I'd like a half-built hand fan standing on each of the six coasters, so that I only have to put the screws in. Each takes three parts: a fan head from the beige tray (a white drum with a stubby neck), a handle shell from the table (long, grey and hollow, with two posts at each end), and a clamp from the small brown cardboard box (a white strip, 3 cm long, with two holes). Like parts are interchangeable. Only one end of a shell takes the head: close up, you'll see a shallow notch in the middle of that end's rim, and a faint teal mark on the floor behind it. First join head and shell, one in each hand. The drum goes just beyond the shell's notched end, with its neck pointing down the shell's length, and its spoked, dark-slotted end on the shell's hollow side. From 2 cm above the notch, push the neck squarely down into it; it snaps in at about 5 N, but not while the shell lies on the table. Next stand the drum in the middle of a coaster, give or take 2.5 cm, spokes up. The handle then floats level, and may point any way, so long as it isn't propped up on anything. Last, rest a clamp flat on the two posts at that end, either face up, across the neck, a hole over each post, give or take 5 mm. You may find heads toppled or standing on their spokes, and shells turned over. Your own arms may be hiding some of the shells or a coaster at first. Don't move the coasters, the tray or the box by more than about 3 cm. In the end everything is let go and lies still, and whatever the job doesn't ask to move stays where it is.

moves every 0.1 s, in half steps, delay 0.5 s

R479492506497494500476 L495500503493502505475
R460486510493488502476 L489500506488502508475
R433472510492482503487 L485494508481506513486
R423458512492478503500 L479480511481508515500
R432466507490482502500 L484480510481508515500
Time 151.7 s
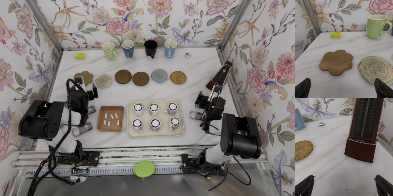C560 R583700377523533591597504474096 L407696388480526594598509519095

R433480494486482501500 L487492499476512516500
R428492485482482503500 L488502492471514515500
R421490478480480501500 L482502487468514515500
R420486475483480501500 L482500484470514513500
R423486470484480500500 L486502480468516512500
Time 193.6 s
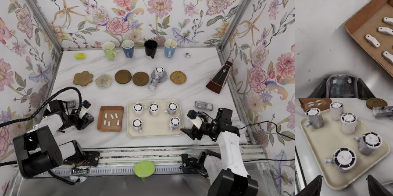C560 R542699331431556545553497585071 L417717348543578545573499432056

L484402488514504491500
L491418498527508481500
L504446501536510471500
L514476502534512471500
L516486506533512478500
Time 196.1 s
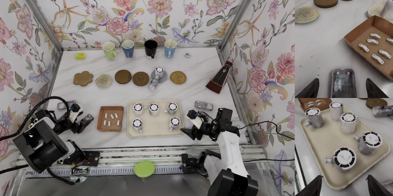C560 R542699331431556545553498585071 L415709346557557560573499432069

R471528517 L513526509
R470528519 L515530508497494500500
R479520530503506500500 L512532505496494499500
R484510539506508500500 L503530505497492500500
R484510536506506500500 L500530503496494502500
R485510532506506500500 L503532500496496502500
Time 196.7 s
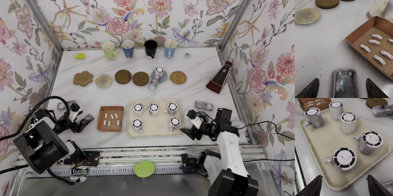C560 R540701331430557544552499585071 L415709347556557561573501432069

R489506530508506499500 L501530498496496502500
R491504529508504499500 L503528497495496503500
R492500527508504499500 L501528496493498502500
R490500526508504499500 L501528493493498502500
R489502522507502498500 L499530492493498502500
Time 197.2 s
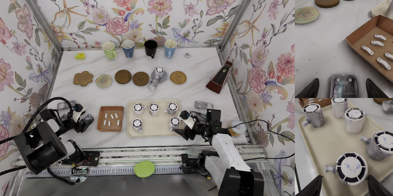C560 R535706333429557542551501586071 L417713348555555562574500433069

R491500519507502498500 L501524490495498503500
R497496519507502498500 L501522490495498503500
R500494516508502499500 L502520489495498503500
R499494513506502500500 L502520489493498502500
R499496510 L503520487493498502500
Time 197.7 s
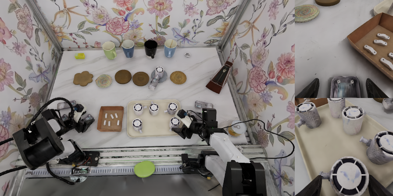C560 R532709335430558542553501585071 L417715349555555562575500434069

R498496509 L503520487493498502500
R499496507 L504516490493498502500
R500496506 L500510494
R500498503 L500506497
L500506497
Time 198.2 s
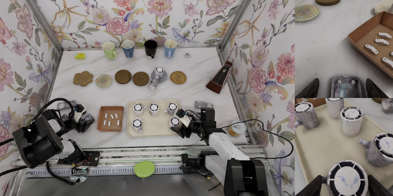C560 R532710336431557544553500585071 L417716349555555563575501434069

L500506497
L500506497
L501506496
L500506494
L500506494
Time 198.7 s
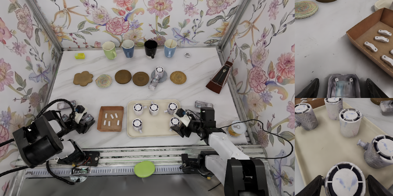C560 R532709337431557545554499584071 L417717348554556562575501434069

R500498500500500500460 L500506494496500499460
R500498500500500500460 L501506496496500499460
R500498500500500500460 L501506496496500499460
R500498500500500500460 L501508493496500502460
R500498500500500500460 L501508493496500502460
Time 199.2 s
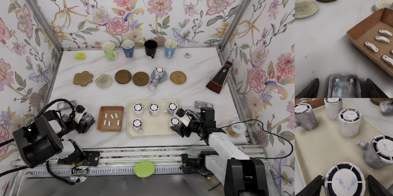C560 R532709337431557545554499584071 L417717349554556562575501434069

L501508493496500502460
R502490501 L497486497
R503480503 L496462502
R503470505 L497432503493502505490
R503458508 L502406510495506506490
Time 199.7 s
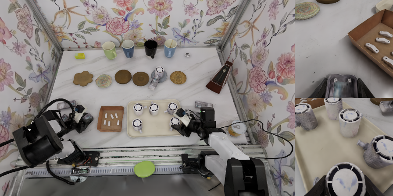C560 R532709337431557545554499584055 L417717349554555563576501434043

R503462508 L504410514499508504490
R506456505 L515432513491508511490
R507452501 L521456513480510517490
R503438508506498502490 L522460527481510528490
R499430513510496504490 L510458543487506536490
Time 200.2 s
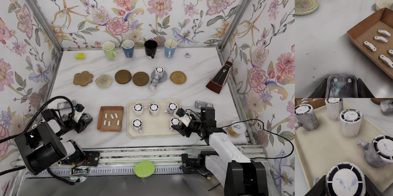C560 R532708337431558544554500584055 L416713348552561560576499435043

R490434523515494508490 L508458555493502542490
R484436534518494510490 L508458560497498546490
R476442543522492514490 L516448573507494546490
R471440551526492515490 L521440582516492546490
R467440553530490518490 L531434586525488541490
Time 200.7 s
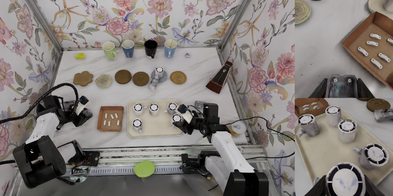C560 R532699338432557545554498584055 L419705350547575546568503427043

R465436555532490518490 L537430588532484536490
R472440547531492516490 L532434579534484525490
R470440543531492516490 L540430578539484519490
R470440540531492516490 L552428577545484513490
R470448535526490515490 L562426575546488508490
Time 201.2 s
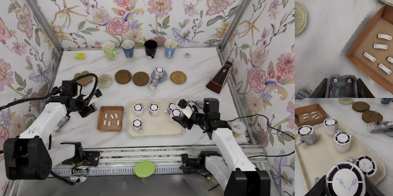C560 R531693343430552548554495584055 L425701358523589539559519421043

R471450530526490515490 L576424572551488502490
R471450527526490515490 L581422568554486497490
R469450526526490515490 L585422564553486494490
R469454523524490515490 L593422555556486488490
R470456522524490515490 L597422548557486484490
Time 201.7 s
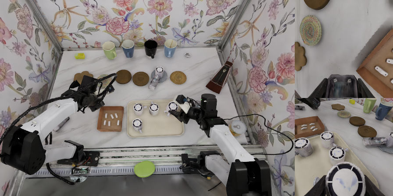C560 R526688350425542552552488585055 L433697365501587549552542425043

R471456517524490515490 L595424541555488479490
R471456515524490515490 L597428529555488474490
R471456512524490515490 L598432519556486469490
R472460507522490514490 L594436511553488467490
R473462506522488514490 L591442497550488464490
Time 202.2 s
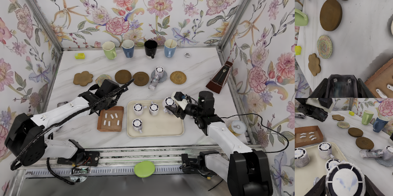C560 R521684354421532553550484585055 L447692370492574566547561437043

R473462503522488514490 L584446486547488462490
R475464502522490514490 L577448479544488462490
R474462499521490516490 L575452470543490458490
R473460498521488516490 L568452462542490455490
R476462497521490516490 L563454459540492455490
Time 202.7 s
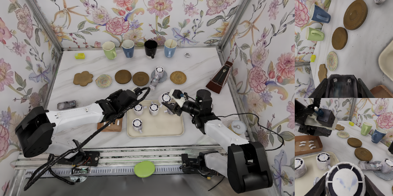C560 R517679357417522552548479585055 L465688369494555583549574454043

R476462494522488514490 L558454452537492452490
R475460492524488515490 L553454446534492450490
R478462491522490514490 L545458452529492451490
R474462488521488516490 L534464461524492457490
R469460484522488517490 L522468472519492461490
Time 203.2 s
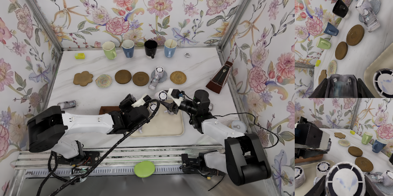C560 R512675358414512549545476586055 L478685360498535594557577472043

R462464483521488516490 L513470485513494467490
R462468483519492514490 L511474494508496473490
R469472486516496512490 L510478501504498477490
R477478493513500509490 L511482502503500479490
R483484501510504506490 L514484502502500480490
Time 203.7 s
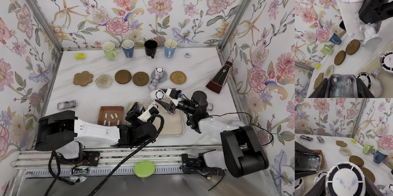C560 R507671357410502544542473587055 L487682349502519598568572485043

R486490504507506504490 L514484502500500482490
R489492506507506504490 L511486502500500484490
R489492506507506504490 L511486502501502487490
R488492508507506504490 L511488502501502490490
R489490506507506504490 L510490501
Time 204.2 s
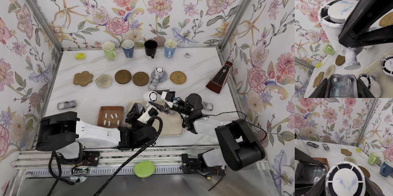C560 R500667352407494536536470588055 L487681348501514599573568490043

R495486509507508504490 L506494500
R499484510510508504490 L506496500
R501484511510506504490
R502484510510506504490
R502484510510506504490
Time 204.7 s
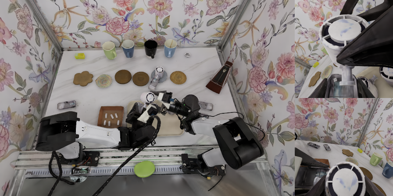C560 R496668351407494536536470588055 L487680348502513599578562490043

R502484510510506504490
R502486507509504502490
R500490506506502502490
R500492503
R499494502
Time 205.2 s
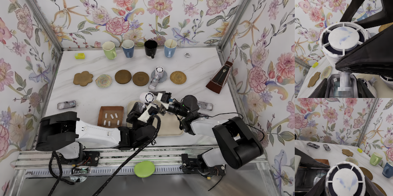C560 R496668351407494537537470588055 L488679348502513599578562490043

R499496502
hold
hold
hold
hold
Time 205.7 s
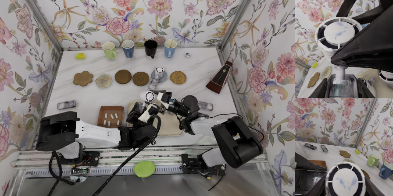C560 R496667352408492539539468586055 L488679348503513599578562490043

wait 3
R500508500
R502518501496502502490
R499520504
R496518505
R496516505
R496514505
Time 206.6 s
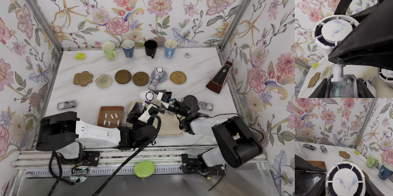C560 R496667353408491539539467586055 L488679348503514599577562489043

R495510506
R495508506
R496522510494502500490 L505492497501500496490
R498534511488504495490 L512484495502502489490
R504562514478508489490 L525466490501506477490
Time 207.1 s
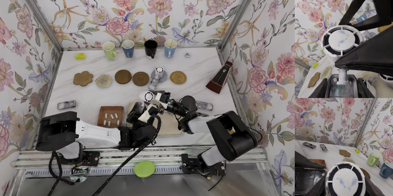C560 R495670354408492539539468586055 L488679348503514599577562489043

R508590515468512482490 L539448483503510466490
R514620518459516474490 L550430477504512456490
R520646517451520465490 L558412471505514446490
R520642517452520466490 L556412472505514446490
R520642517451520468490 L556414472505514446490
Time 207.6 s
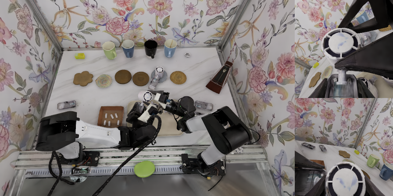C560 R494671355408490539540467586055 L488679348502514599577563490043

R522646517450520466490 L558412471505514446490
R522646517450518466490 L558414471505516449490
R521644513451516465490 L555416471504514450490
R521644513451516465490 L555416471504514450490
R519644512451516465490 L555416471504514450490
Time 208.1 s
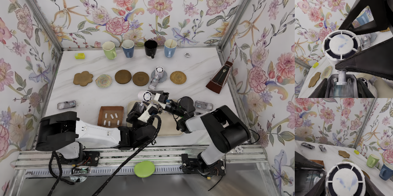C560 R493671355409489539540467585055 L488679348502514599578562490043

R519644512451516465490 L555416471504514450490
R519644512452516466490 L555414471504514450490
R521644513452516466490 L555414471504514450490
R521644513452516466490 L555414471504514450490
R523650513451518462490 L559408469506516447490
R522650511452518463490 L559408469505516446490
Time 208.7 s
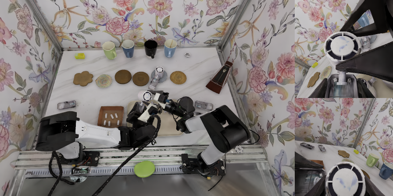C560 R493672355409490540541468585055 L488679348502513599578561490042

R522650511452518463490 L559408469505516446490
R523650513452518463490 L558408471505516446490
R525650514452518463490 L558408471505516446490
R523650513452518463490 L558408471505516446490
R522650511452518463490 L559408469505516446490
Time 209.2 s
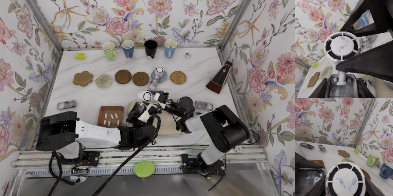C560 R493672355409490540541468586055 L488679348502514599578562490042

R522650511452518463490 L559408469505516446490
R523650513452518463490 L559408469505516446490
R523650513452518463490 L558408471505516446490
R523650513452518463490 L558408471505516446490
R523650513452518463490 L559408469505516446490
R523650513452518463490 L559408469505516446490
R523650513452518463490 L559408469505516446490
R500500500500500500490 L500500500500500500490
hold
R502506501 L503498497
R502508504 L504496498
R502508504 L504496498500502497528
R502508504 L504496498500502497528
R502508504 L503496497500502497525
R503506503 L504496498
R502506501
R502504501
L505510483497498500500
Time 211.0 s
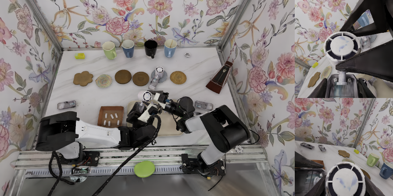C560 R493672355409490540541468586055 L488679348502514599578562490056

L509520465494498500500
L494512444493496502500
L466510433493490508500
R500508516495500496490 L426508467488482516500
R496514531492500491490 L393508504483476525500
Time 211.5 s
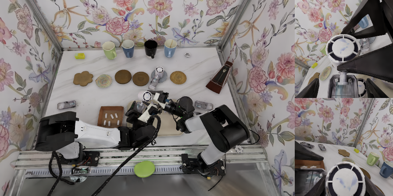C560 R493673356409491540541469586055 L489678348503514599578561489069

R496518541489498488490 L380506528481474531500
R497528558483498483490 L379506540473478527500
R496542568479496479490 L389504541469482520500
R495548570474494478490 L399508539469488518500
R489550570474494475490 L403522532467494522500
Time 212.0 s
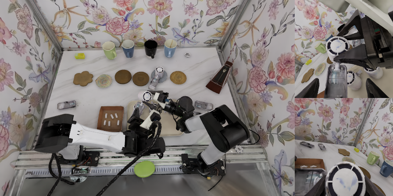C560 R493673357409492541541469586055 L491676338505521598582555484069

R485550569473492473490 L408534526465502525500
R482548572473492473490 L412536524462506522500
R488544550477492477490 L434530517470506519500
R490548547476492476490 L441534515470512519500
R486550549474492475490 L441542515469516520500
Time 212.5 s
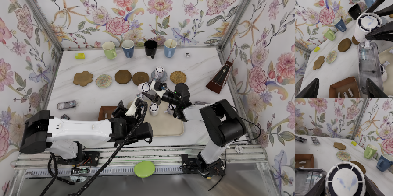C560 R492676371410504543541472587055 L472673346491536593581556486069

R482544566476490473490 L428550519466518521500
R488538550479492479490 L446540513473516516500
R493542547476492479490 L458544511473520516500
R496546550470492479490 L460552513471524517500
R492544567469492478490 L449560516467526519500
